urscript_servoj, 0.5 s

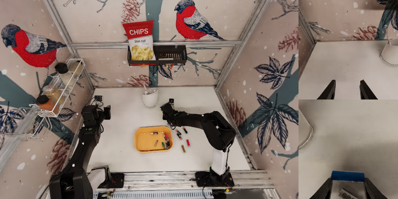R joints 38 112 65 -7 31 32, 419 -96 52, 71 -10 -70, -12 -99 3, 49. L joints 9 63 37 3 12 4, 366 323 213, 92 -6 -39, -6 -100 1, 37. Camera -109 55 858, 63 0 -77, -1 -100 -1
servoj([0.6591, 1.9577, 1.1339, -0.1196, 0.5417, 0.5634]) # right
rq_move(111) # right
servoj([0.1526, 1.0965, 0.6408, 0.0561, 0.2031, 0.0611]) # left
rq_move(146) # left

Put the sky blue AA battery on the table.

servoj([0.6467, 2.0762, 1.0800, 0.0775, 0.4968, 0.5354]) # right
rq_move(73) # right
